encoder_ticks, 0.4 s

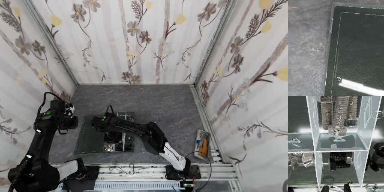R joints 67 131 123 -84 -3 66, 152 101 99, -8 -3 -100, 2 -100 3, 14. L joints 16 67 59 -64 3 5, 238 365 162, 32 5 -95, 16 -99 0, 20. Camera -130 -74 887, 64 0 -77, -1 -100 0
2816,3537,3443,1088,2008,2801,14,2232,2808,2722,1325,2083,2101,20

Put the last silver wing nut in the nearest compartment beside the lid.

2725,3401,3263,1163,2024,2663,14,2232,2808,2722,1325,2083,2101,20
